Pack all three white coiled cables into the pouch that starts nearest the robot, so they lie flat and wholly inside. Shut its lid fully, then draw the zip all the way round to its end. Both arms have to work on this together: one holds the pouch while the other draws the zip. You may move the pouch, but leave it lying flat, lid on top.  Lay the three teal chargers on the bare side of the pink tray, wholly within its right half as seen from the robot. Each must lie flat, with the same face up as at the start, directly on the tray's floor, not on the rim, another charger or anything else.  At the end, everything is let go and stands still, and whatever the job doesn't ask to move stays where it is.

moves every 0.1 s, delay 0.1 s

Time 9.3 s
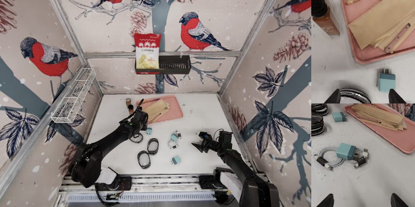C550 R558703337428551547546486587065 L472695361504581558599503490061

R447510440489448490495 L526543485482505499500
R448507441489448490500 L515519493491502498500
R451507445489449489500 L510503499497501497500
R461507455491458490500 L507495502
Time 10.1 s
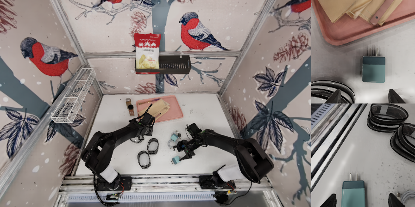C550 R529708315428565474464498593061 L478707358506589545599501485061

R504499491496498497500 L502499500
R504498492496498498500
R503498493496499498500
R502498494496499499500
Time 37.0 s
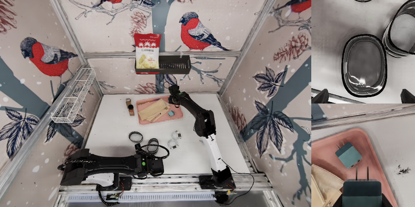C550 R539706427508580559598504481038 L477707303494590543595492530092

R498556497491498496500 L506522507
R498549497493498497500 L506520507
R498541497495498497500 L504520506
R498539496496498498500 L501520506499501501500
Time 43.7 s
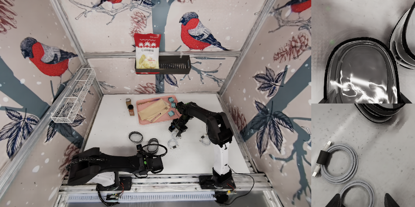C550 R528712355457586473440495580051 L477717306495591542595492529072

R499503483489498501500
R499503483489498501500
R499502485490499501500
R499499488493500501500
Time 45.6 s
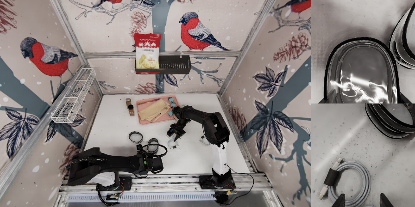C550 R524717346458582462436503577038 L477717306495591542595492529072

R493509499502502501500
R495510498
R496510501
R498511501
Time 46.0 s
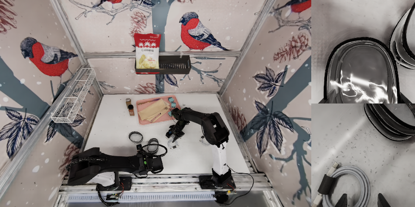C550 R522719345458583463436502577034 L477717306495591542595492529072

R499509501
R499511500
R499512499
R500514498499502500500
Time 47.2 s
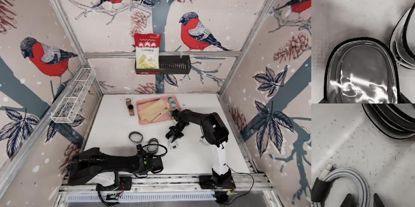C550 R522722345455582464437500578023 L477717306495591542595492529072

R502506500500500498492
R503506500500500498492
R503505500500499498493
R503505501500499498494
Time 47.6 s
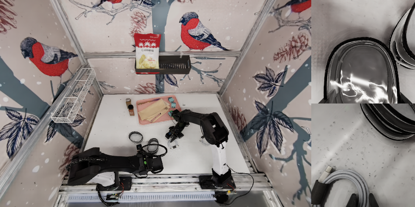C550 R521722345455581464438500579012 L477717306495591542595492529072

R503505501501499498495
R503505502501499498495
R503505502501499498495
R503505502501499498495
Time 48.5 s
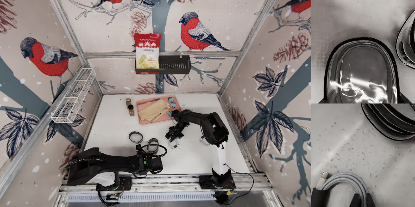C550 R522722345455582463438501578007 L474716305491591541596497529072

R540452510506518504500 L517457504501501496500
R560467507501526504500 L522460504501502496500
R570484503497530503500 L533474506501504498500
R568491505497530504500 L543485507500506500500
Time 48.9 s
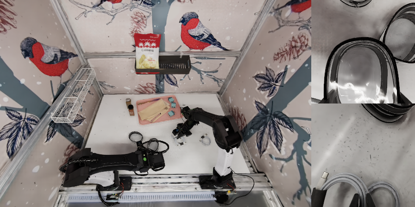C550 R537714347450583475454499589007 L479704306495591542595492529072

R562489508500530506500 L554495508500508501500
R560485510502530507500 L560497509500509500500
R560483511503530507500 L565495510501509497500
R560483512503530507500 L568495510501510496500
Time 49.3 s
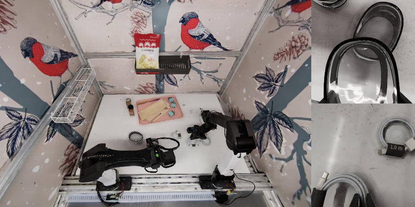C550 R562717347444582489488506599007 L492703309493591541597497525072

R549483511504524506500 L569495509501510496500
R538482509505519505500 L568496508501510497500
R518482507506510504500 L568497508501510497500
R503481505506504504500 L566497507500510498500
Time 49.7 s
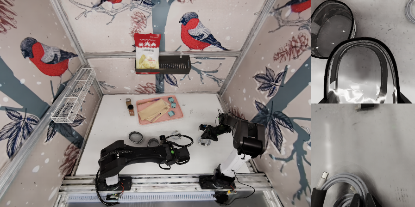C550 R581717349442581504516507598007 L512703313497591542598495517072

R496481505506501504500 L565498507500510498500
R495481505506501504500 L565498507500510498500
R495482505506501504500 L556503505501509498500
R496482505506501504500 L548507503501508498500
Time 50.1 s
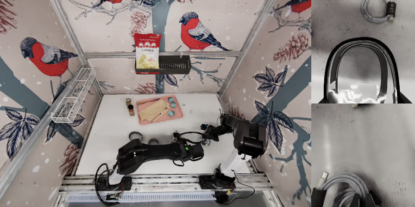C550 R582717349441581505518507598007 L532703317502591542599493510072

R496484504505501503500 L530518500501506499500
R497490501502500502500 L521525498500505500500
R498495499 L514527497500504499500
R500499499 L512527497501503499500
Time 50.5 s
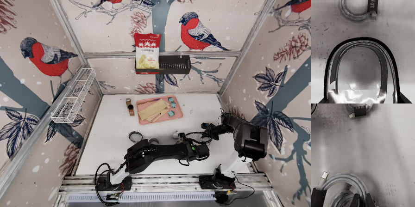C550 R581713351439579510519502598007 L538707318503591542600494507072

R500499500 L511524497501502498500
L512520497501502497500
L512518497501502497500
R502500502 L512517497501502498500
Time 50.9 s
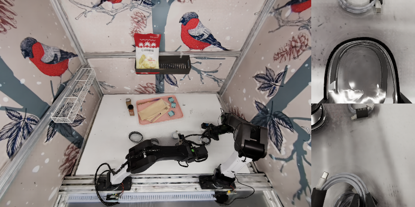C550 R581712350439578509519503598007 L538714318502591541600495506072

L512514497501502498500
L511511497501502498500
R500502499 L510508497501502498517
R500502499 L510506497501502498517
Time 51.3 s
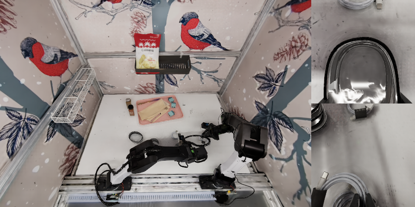C550 R581712351439578509519503598007 L538716318502591541600495506078

R500502499 L510506497501502498510
R501502499 L509506497
R501502499 L508506497
R500502499 L505504499
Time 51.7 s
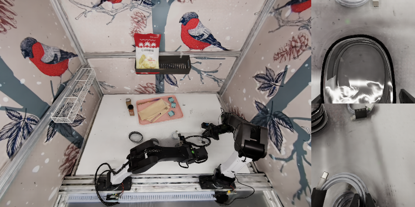C550 R581712351439578509518503598007 L539717317503591541600494505088

R500502499 L503502500
L501499501
hold
hold
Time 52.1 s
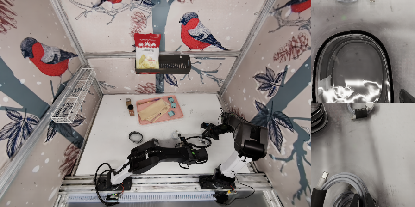C550 R581712351439578509518503598007 L540718317504591542600494504088

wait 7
L498497503503499500500
L496495505506498500500
L493492505511497500505
L491490502515497500505
L493487500515497500500
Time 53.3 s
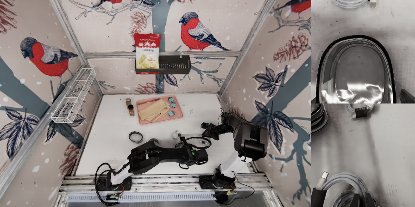C550 R581712351439579509518503598007 L538719317501588548600496504092

L497483501514497498500
L500482504510497496500
L499484505506497496500
L498487505504497496500
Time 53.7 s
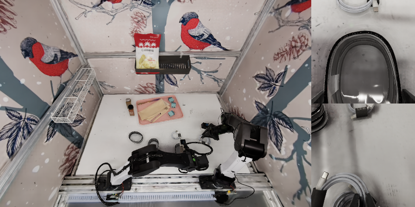C550 R581712350439579509518503598007 L538718317500582557600497504092

L499487503502498496500
L499488503502498496495
L500487502501498496495
L500488502501498497492
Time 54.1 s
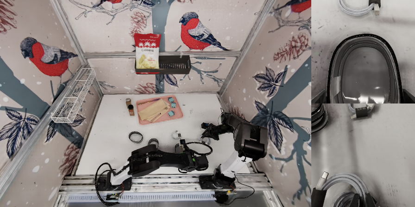C550 R581712350439579509518503598007 L538717317500582558600496504089

L500492502501499498492
L500496501501499499492
L500500501500500500492
L499501500500500501492
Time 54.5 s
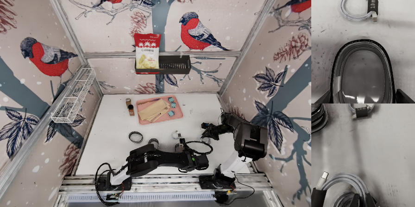C550 R581712350439579509518503598007 L538714317502581559600493506076

L499501500500500501492
L500501499500500501492
L500501500500500500492
L500501500500500500492
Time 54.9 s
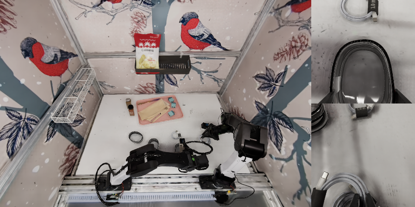C550 R581712351439579509518503598007 L538714317502581559600493506071

L500501500500500500506
L505483501500500492500
L510465502501500484500
L509462501501500478500
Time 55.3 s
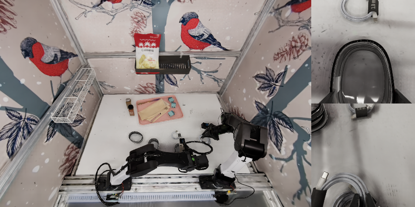C550 R581712351439579509518503598007 L538712317504581559599490506071

L509466500501501474500
L506481499500501474500
L506493499500501475500
L508496500499501473500
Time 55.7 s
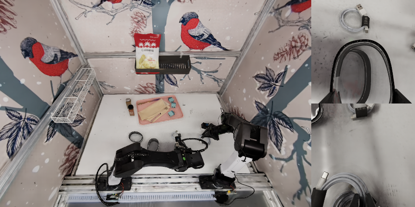C550 R581712351439579509518503598007 L536704317520577561596471505071

L511493501499501471500
L512490501499502470500
L514488501499502469500
L514489501500502468500
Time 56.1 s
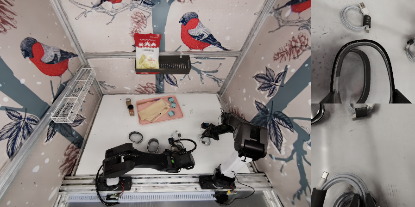C550 R581712351439579509518503598007 L533706317535571561588452505071

L513489501500502468500
L513489500500502468500
L513486500500502467500
L513482500500503466500
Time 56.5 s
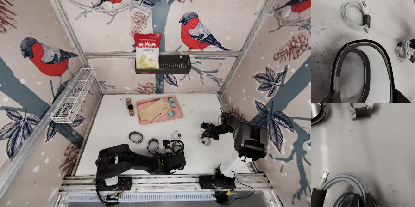C550 R581712351439579509518503598007 L530709317550560562574433506071

L512478501500503465500
L511478501501503466500
L509478500501503467500
L509483499501503473500
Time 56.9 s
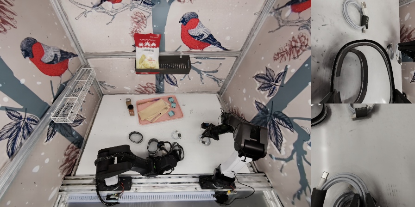C550 R581712351439579509518503598007 L529709317563546562556417506071

L508490498500503478500
L509491498500503484500
L509491498500503488500
L509490499500503491500
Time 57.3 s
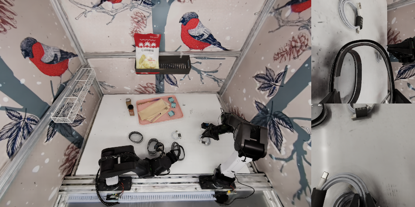C550 R581712351439579509518503598007 L529709317568538563545411506071

L508494499500503493500
L507497498500503495500
L506498498500504496500
L505499498500503497500
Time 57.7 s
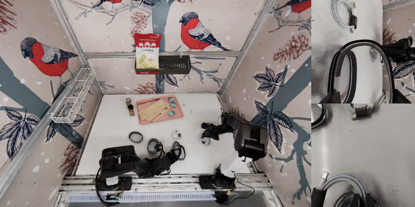C550 R581712351439579509518503598007 L530707317570535562541409505071

L503498499500502498500
L502499499
hold
hold
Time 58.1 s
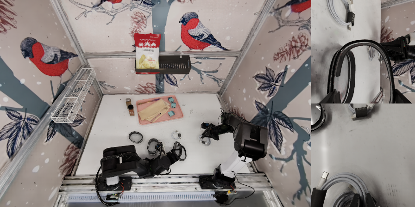C550 R581712351439579509518503598007 L531707317572533561539408505071

hold
hold
R494491497505501499500 L500503501
R488482494509502498500 L500505500
R476481482509502498500 L501506500
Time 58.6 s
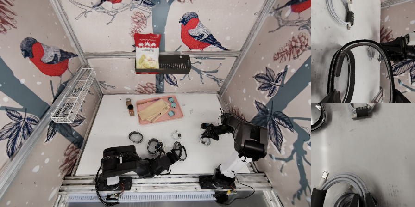C550 R580712348439579510519502598007 L531707317572534561539408505071

R466483475508502499500 L501506501
R459495466502501501500 L501506501
R458504463497501502500 L501506500
R465507470496502502500 L501503500
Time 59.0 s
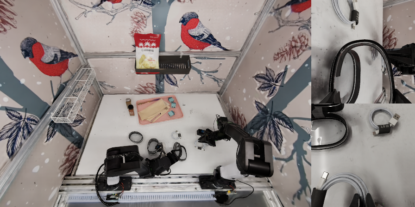C550 R567710336440579510515498599007 L531710317572534560540408505071

R473507477496502502500
R486502492498504502500
R493498501500504501500
R497495507502504501500
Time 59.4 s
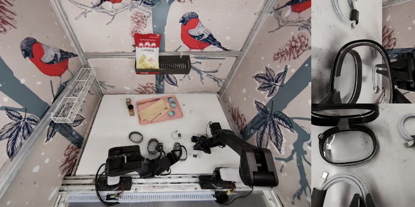C550 R561713328440579506515505599007 L531710317572533561539408504071

R498495506502502501500
R498495505503501501500
R498495505
R498495504
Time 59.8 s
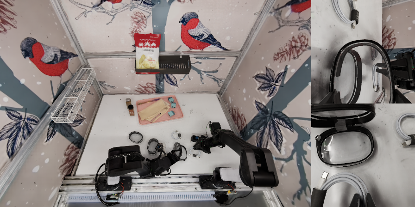C550 R561713329440579507516504599007 L531710317572533561539408504071

R498496503
R499498502
R499499501
hold
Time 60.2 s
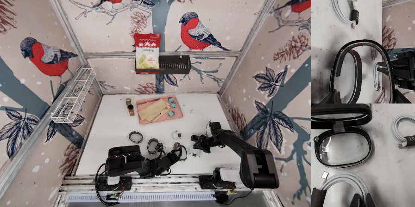C550 R561712330439579508517502599007 L531710317572533561539408504071

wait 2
R493499503500501501500
R487500505500502502500
R477501505500502503500
R471503503500502504500
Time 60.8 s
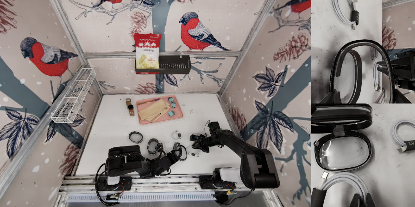C550 R558712331439579508516502599007 L531710317572533561539408504071

R467504501500501504500
R465503502500502504500
R467502505501502504500
R470503505501502504500
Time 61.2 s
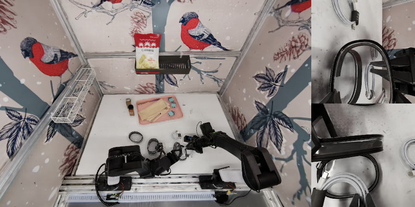C550 R547713329436576506512503599007 L531710317572533561539408504071

R481504506501503502500
R487509505500503501500
R491513505
R495513504
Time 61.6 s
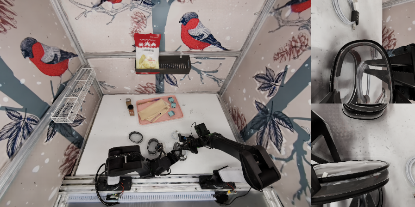C550 R540714329433574505512504599007 L531710317572533561539408504071

R500514503
R503513504501502498500
R503512503501501497500
R506512503500502495500
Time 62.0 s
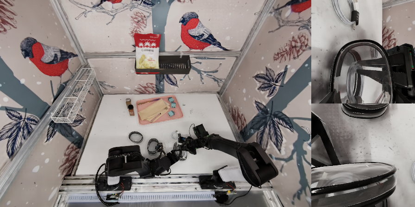C550 R538717329433574504512506599007 L531710317572533561539408504071

R508511504501502494500
R509510504501502494500
R507511504501502491500
R505511503502501488500
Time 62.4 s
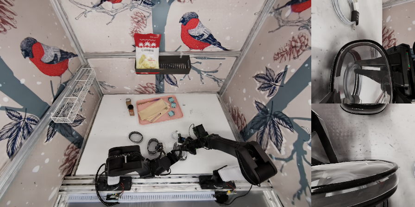C550 R539718329434575505513505599007 L531710317572533561539408504071

R503510503502501488500
R503508505502501489500
R504506507502502492500
R504505508501502494500
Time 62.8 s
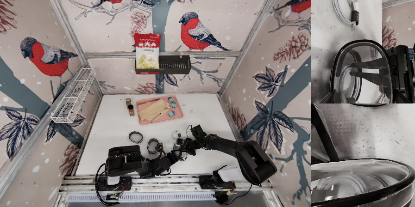C550 R539719328439579504512504599007 L531710317572533561539408504071

R504504507501502495514
R504503507501502496507
R503503506502502496500
R503503506502502496500
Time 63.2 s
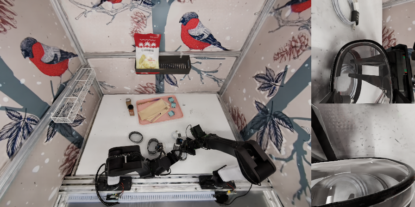C550 R539720328441581504512504599016 L531710317572533561539408504071

R503502505501501497500
R502501504
R501501503
hold
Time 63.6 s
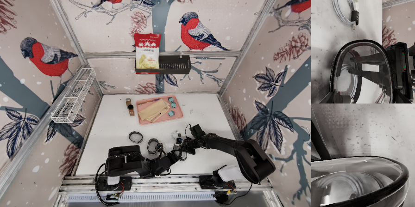C550 R540720330443582506513502599014 L531710317572533561539408504071

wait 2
R501494498501500501500
R500488497501499502500
R503481496501498503500
R505476496501497504500
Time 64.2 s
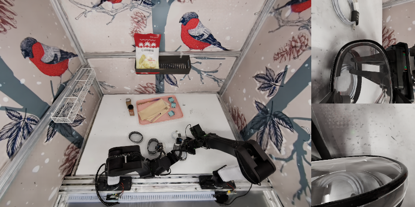C550 R540720329443582506513502599014 L531710317572533561539408504071

R517477496500496504500
R526481494498496503500
R537483497498498503500
R540483499499499503500
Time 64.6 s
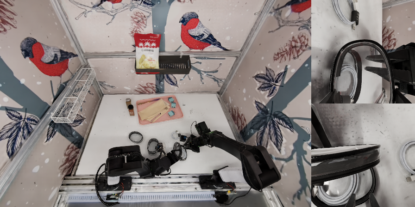C550 R549714332443582508516502599014 L531710317572533561539408504071

R548486506500505502507
R552490511501511502507
R559495515500516501512
R561499518499519501508
